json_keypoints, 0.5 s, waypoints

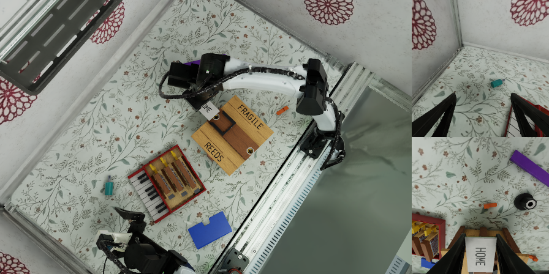R 409 -112 133, 15 3 -99, -18 -98 -6, 47. L 382 355 126, 91 14 -38, 21 -97 13, 91. Camera 219 106 985, 11 -15 -98, -81 -59 0
{"right": {"points": [390.5, -115.7, 251.5, 415.0, -79.0, 134.9, 403.0, -145.0, 131.0]}, "left": {"points": [272.5, 337.5, 171.8, 393.5, 300.8, 133.4, 370.7, 408.5, 119.0]}}

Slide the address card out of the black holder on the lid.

{"right": {"points": [357.9, -138.4, 281.2, 397.4, -54.8, 198.1, 387.2, -109.0, 164.1]}, "left": {"points": [258.5, 304.0, 210.8, 359.3, 228.0, 175.8, 357.8, 321.0, 126.9]}}
